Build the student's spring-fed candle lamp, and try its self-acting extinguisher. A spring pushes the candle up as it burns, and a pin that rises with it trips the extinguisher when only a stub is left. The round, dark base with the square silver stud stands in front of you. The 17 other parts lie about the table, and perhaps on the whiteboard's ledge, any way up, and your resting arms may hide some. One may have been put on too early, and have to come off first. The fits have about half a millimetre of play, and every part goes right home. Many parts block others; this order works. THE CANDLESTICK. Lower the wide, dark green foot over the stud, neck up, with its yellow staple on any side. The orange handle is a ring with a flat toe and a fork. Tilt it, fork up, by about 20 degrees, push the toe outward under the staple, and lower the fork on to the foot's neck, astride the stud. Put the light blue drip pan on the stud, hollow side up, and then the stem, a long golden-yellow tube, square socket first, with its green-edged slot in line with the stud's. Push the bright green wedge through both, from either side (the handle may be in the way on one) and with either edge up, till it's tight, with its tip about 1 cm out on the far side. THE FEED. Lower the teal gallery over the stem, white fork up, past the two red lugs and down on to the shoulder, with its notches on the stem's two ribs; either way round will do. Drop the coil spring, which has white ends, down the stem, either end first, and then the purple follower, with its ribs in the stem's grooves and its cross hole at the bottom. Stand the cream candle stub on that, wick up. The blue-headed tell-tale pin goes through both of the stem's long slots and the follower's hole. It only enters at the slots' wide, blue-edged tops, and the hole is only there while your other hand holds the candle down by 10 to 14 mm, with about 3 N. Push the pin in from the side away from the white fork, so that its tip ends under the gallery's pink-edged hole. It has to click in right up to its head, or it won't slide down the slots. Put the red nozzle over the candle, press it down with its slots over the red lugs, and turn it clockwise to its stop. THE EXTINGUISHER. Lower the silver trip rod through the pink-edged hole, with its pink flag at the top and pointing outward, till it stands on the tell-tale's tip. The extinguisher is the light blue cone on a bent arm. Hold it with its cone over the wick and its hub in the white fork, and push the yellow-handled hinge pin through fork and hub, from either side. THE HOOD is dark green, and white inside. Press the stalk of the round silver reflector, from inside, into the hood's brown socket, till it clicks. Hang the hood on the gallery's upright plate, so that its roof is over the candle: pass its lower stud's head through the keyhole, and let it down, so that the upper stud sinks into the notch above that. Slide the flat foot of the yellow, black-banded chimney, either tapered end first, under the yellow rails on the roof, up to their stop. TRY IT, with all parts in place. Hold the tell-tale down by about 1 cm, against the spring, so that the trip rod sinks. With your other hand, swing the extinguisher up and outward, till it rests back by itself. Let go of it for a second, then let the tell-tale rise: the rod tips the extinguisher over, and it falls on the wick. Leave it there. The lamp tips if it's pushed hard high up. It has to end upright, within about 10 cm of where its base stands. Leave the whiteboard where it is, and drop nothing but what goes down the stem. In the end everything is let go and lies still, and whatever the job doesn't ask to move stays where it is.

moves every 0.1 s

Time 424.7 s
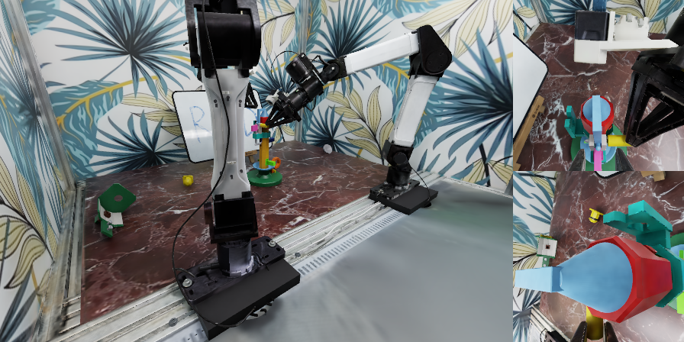C521 R508532437423563494552568553011 L499515439563549560570498428020

R497497503
R497498503
R498498502
R498498502
R498498501
R498498501
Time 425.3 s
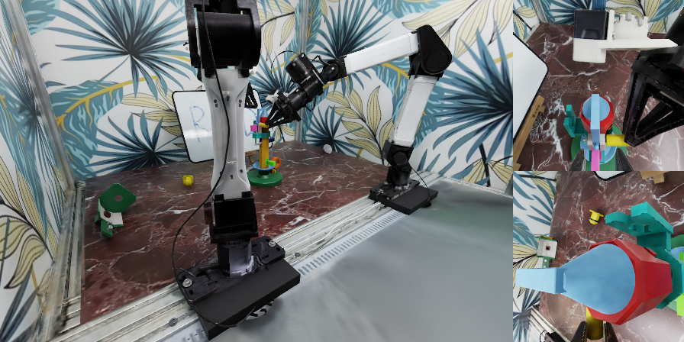C521 R508532438423563495551567553011 L499515439563550560570498428020

R498498500
R499498500
R499498500
R499498501
R499498500
R500498500
R500498500
R500498500
R499498500
R498498501
R498498502499500499500
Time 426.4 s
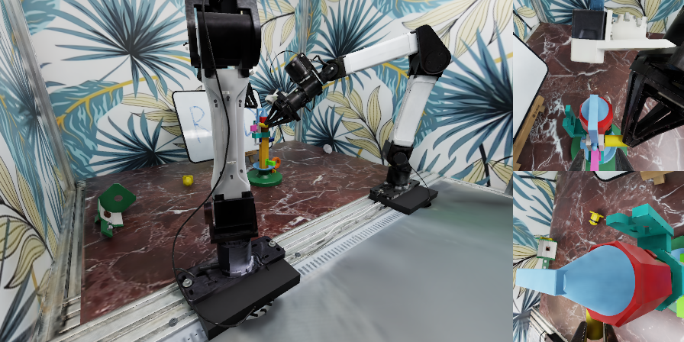C521 R508532438423563495552567553011 L499515439563550560570498428020

R497498503
R498498502
R498498502
R499498501
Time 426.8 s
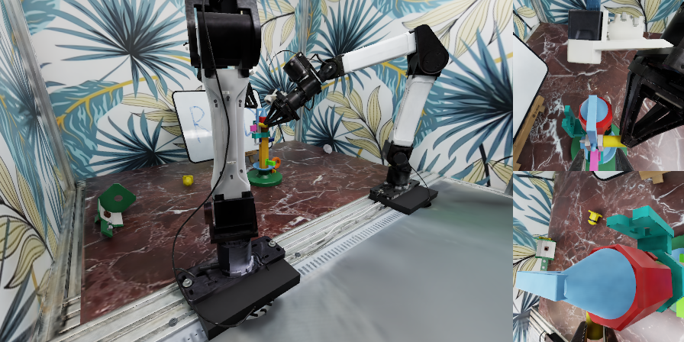C521 R507531438424564495553567553011 L499515439563550560570498428020

R499498501
R499499501
R499499501
R499499501
R499499501
R499499501
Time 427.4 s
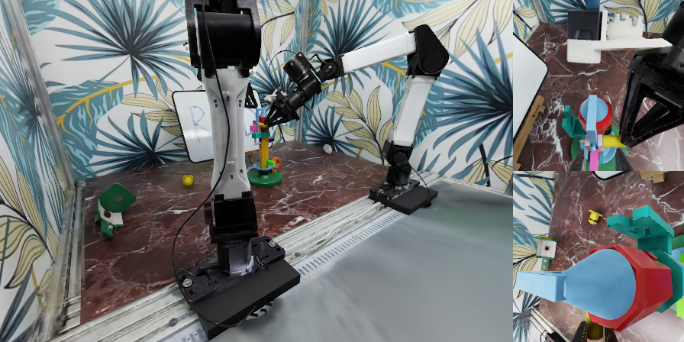C521 R507531438423564494552567552011 L499515439563550560570498428020

hold
hold
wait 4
R499499500500500500514 L495502498497495500500
R500499500500500500512 L490504497493490500500
